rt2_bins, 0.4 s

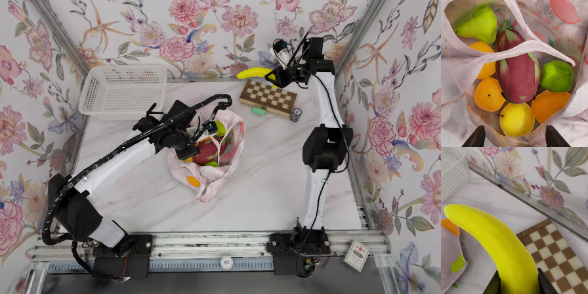R 573 -226 224, 51 60 -61, 67 -73 -16, 29. L 305 58 184, 32 -28 -90, -91 -36 -21, 58. Camera -89 -37 931, 46 0 -89, -1 -100 -1

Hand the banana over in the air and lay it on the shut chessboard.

0 141 104 102 131 128 125 188 128 128 128 128 128 128 98
